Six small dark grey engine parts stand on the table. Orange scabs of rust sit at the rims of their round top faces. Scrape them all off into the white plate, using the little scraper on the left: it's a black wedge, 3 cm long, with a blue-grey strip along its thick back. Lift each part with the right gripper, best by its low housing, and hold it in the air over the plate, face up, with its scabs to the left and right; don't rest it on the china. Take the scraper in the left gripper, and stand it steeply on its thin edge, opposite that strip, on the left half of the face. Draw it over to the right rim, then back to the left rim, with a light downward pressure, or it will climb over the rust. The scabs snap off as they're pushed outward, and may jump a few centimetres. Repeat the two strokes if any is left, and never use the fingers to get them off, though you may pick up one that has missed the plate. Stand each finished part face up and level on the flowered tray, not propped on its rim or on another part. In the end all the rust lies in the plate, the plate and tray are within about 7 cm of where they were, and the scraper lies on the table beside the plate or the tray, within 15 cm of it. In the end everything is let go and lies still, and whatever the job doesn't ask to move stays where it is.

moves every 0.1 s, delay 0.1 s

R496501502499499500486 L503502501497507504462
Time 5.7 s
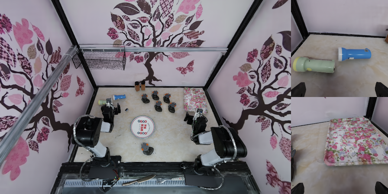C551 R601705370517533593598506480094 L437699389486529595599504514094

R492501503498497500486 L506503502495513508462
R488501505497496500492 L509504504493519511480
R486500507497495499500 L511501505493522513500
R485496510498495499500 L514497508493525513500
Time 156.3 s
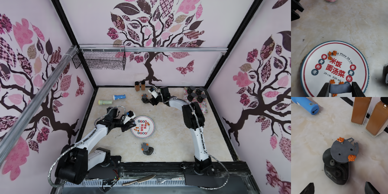C551 R516711412433558546557501582067 L487695344581553525533494406030

R499497500
R500496501
R500498501
R501498501
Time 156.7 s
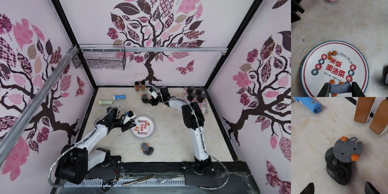C551 R515712412432558545556502583067 L487695344581553525533494406030

R500498501
R501498501
R501498501
R500498501
R500498501
R500498501
R500498501
R500498501
R500498501
R500498501
R500498501
R500498501
R493508506500501500514
R487516511501501500513
R485521512500501500507
R486531508
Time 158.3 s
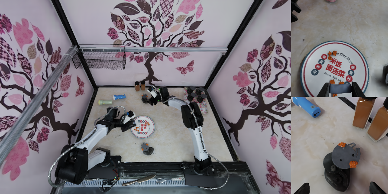C551 R513711414431556546556499583079 L487695344581553525533494406030

R490532505496502499500
R493526506497502499500
R495520506498502500500
R496517505
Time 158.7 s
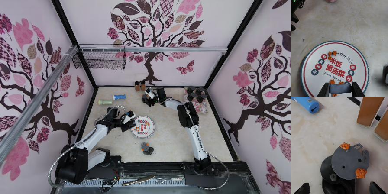C551 R509718416432557545555500583079 L487695344581553525533494406030

R496517504498502500500
R496518503498502500500
R496519502497502500500
R496519502497502499500
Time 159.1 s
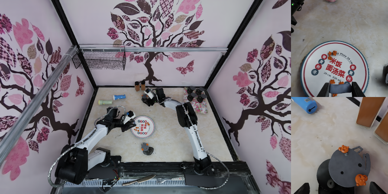C551 R508720418432557546555499583079 L487695344581553525533494406030

R497518502497502499500
R498516501497502499500
R500515499497502500500
R501514499497502500500
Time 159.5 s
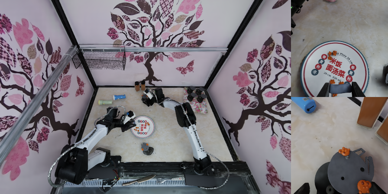C551 R506721419432557546556499583079 L487695344581553525533494406030

R501514499497502500500
R502515498497501499500
R502515498496501499500
R502514498497501499500
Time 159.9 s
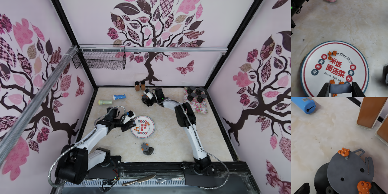C551 R506722419432557546556499583079 L487695344581553525533494406030

R501509499
R501503499
hold
hold
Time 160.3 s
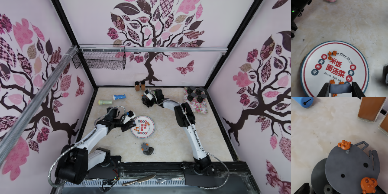C551 R507725419433558546557501582079 L487695344581553525533494406030

hold
R500499500500500500460
R500499499500500500460
R500499500500500500460
R501499500500500500460
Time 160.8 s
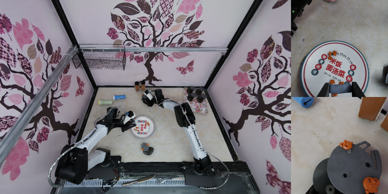C551 R507725418433558546557501582055 L487695344581553525533494406030

R501499500500500500460
R500499500500500500460
R502481499
R504463498
R505446496
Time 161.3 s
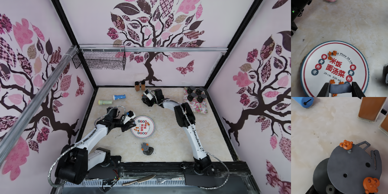C551 R507725418433558546557501582055 L487695344581553525533494406030

R506429497
R503430502504500502490
R499434508508499504490
R496440512511499506490
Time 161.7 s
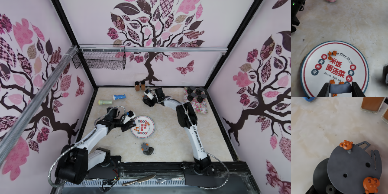C551 R509721414436566540558506581055 L487695344581553525533494406030

R496446513511499506490
R496447513511499506490
R496446513512499506490
R494447513512499506490
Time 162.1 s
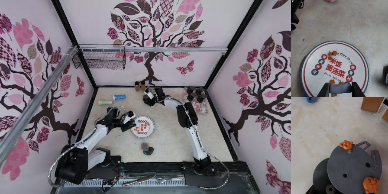C551 R509720414436566540558507581055 L487695344581553525533494406030

R494454511511499506490
R497470484508495505490
R502491454504491503490
R506511427499488500490
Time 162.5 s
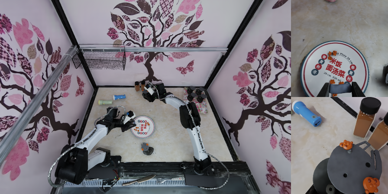C551 R508704414433558546557500582055 L487695344581553525533494406030

R507519419498487499490
R501518419499486499490
R499515419500485500490
R500512419501485501490
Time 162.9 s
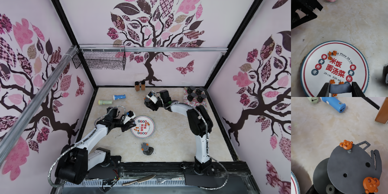C551 R513705390429559538548502588055 L487695344581553525533494406030

R502512419501485501490
R504515419500486500490
R504517418499486499490
R500522426499487499490
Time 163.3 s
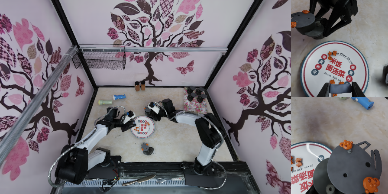C551 R514703365424557530537500593055 L487694344581553525533494406030

R497527433498488499490
R491532458497491498490
R488537477496495498490
R489534491497498498490
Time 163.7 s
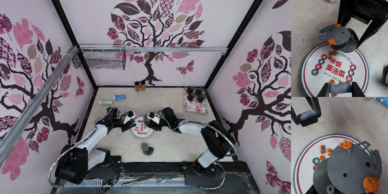C551 R512704348420556522526498597055 L487694344581553525533494406030

R493536495496499497490
R498534494494500495490
R501530494494501495490
R502528494494501495490
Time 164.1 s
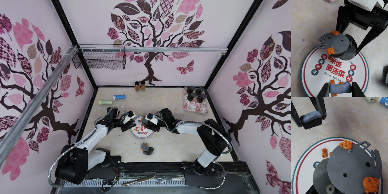C551 R509706348419554522524497597055 L487694344581553525533494406030

R502528494494501496490
R503528494494501496490
R503528494494501495490
R504527494494501495490
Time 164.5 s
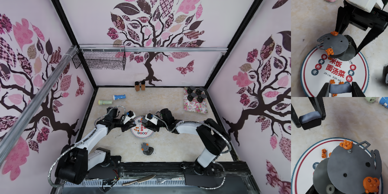C551 R508707348419554522524497597055 L487694344581553525533494406030

R504521494495501496490
R504513495497500498490
R503507496
R502503497
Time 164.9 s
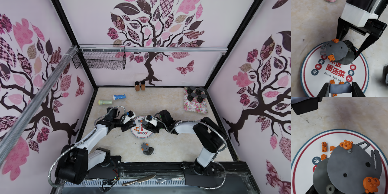C551 R509712347421558520525500597055 L487694344581553525533494406030

hold
hold
hold
hold
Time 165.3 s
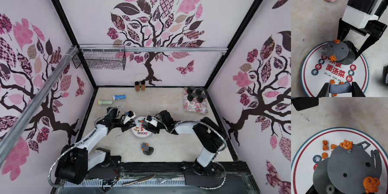C551 R509713347421558520525501597055 L487694344581553525533494406030

L510495508502504498490
L520489516504507496490
L531488521505508491490
L538488519506509487490
L537494514506507486490
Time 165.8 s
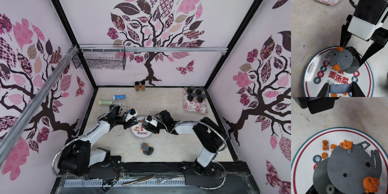C551 R509713346421558520525501597055 L492694348583551523529495404030

L535497513505506486490
L526503509504504490490
L519510505502502493490
L511513502502501495490
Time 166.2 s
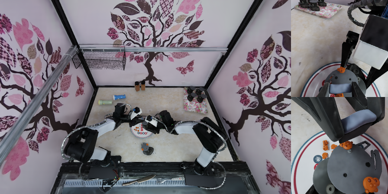C551 R509713346421558520524501597055 L501694352588542520524496403030

L507516500501501497490
L505516499
L505514498
L511511500
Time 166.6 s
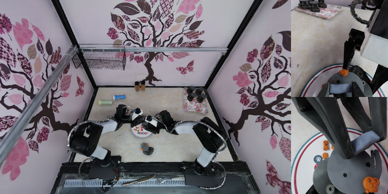C551 R509713346421558519524501597055 L503698354590539520524496403030

L516509502
L519508505
R499498501 L521505509
R498497502 L522502514
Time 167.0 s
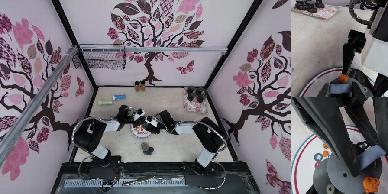C551 R510714346421559519525502597055 L506700354590538519522496403030

R497496503 L523502517
R496495501 L524499518501499499490
R492495496501497502490 L526495518502499497490
R488492492501495503490 L521492514503500497490
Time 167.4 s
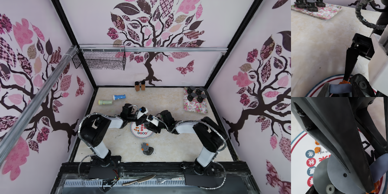C551 R513715349424561524530501595055 L512702358590539518523493403030

R485490489501493504490 L517490510505500496490
R486490491501493504490 L511492507505500497490
R495493500501498502490 L505501502
R501497505 L505502501
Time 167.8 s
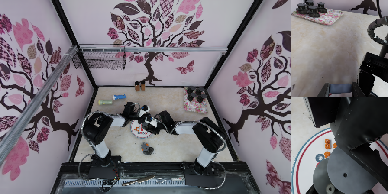C551 R509714345420558518523502597055 L516699361591536519523496403030

R503500507501503499490 L504503500
R504501506500503498490 L503503500
R504501506500503498490 L501502500
R504502505500503498490 L500501501
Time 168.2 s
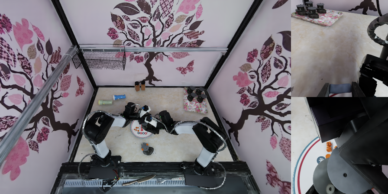C551 R508713345420557517522501598055 L517699361591536519522496403030

R505503503500503498490
R504504501499502498490
R504504500
R503503499
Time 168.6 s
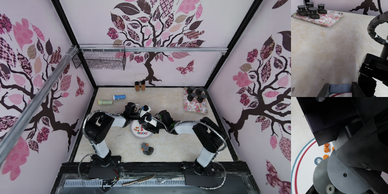C551 R508713346420558519523500597055 L517699361591535520523497403030

R502502499
R502501499
R501501499
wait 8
L494494496500504498490
L489489493500509497490
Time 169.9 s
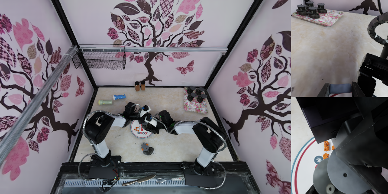C551 R509713346421558519524501597055 L517700361591536520522496403030

L484486487500508499490
L482483484501506501490
L483483481501499506490
L482491479499492511490
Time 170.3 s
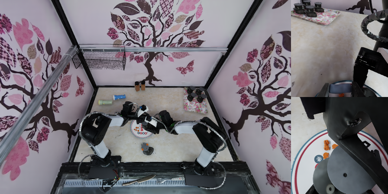C551 R509713346421559519524501597055 L513697359592536516519495402030

L479508481498510514490
L477518486499530516490
L482521490497528516490
L486519483496517516490
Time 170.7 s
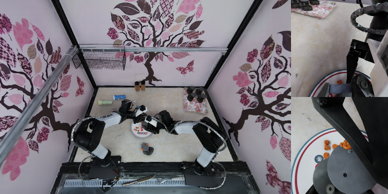C551 R509713346421559519524501597055 L508696359587548510512499401030

L484514468495510512490
L482507473497506509490
R499498502 L474505481499500509490
R499497503 L468507484499495511490
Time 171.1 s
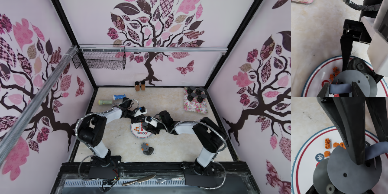C551 R509714345422559518524502597055 L504701355582557499502496400030

R498497502 L463511484498491513490
R500498503 L460514485497488515490
R504501505 L454520486494485518490
R507504507500504498490 L449527487492483521490
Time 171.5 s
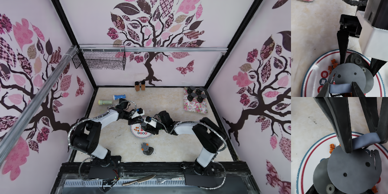C551 R507712344419556516519501598055 L498698352580559505505501400030

R510506509499505497490 L455520485492481513490
R506504505499503498490 L476501479495485499490
R501503499 L492480480500488488490
R499502496 L500469486503488482490
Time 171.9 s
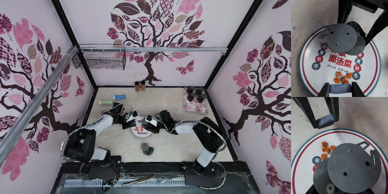C551 R509713347421557520525500597055 L486703347572568515523497403029

R499502496 L503472491503491482490
R499501497 L505478493501494484490
L504485497500497489490
L503490498500499493490
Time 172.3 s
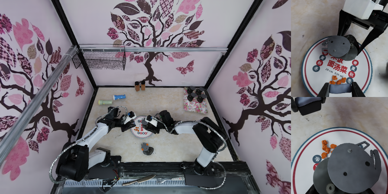C551 R510713347421558520525501597055 L486697344578557524532496405029

L502493498500500495490
L502494497500500496490
L501495497500501497490
L501495497501501497490
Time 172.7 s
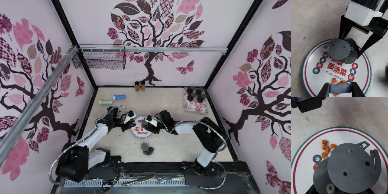C551 R510713347421558520525501597055 L487696345579555525533495406030

L501497497
L501498497
hold
hold
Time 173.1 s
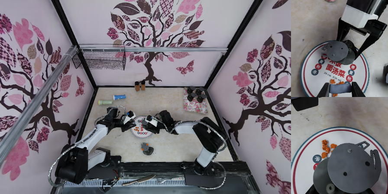C551 R510713347421558520525501597055 L487695344581553525533494406030

hold
hold
R518489499500507500490
R536479499501515500490
R554479507501523500490
